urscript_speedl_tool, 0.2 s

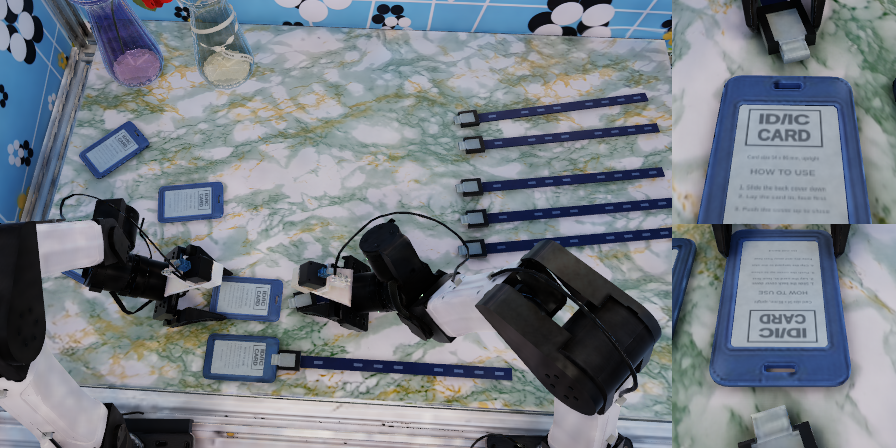R -50 839 229, -84 54 6, 7 0 100, 35. L -190 835 235, 82 57 -5, -6 -1 -100, 68. Camera 852, -1 92 39, 100 1 0

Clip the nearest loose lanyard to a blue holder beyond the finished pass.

speedl(in_tool([0.071, 0.023, -0.044, -0.05, 0.19, -0.12]), a=5) # right
rq_move(95) # right
speedl(in_tool([0.000, 0.000, 0.000, 0.00, 0.00, 0.00]), a=5) # left
rq_move(109) # left
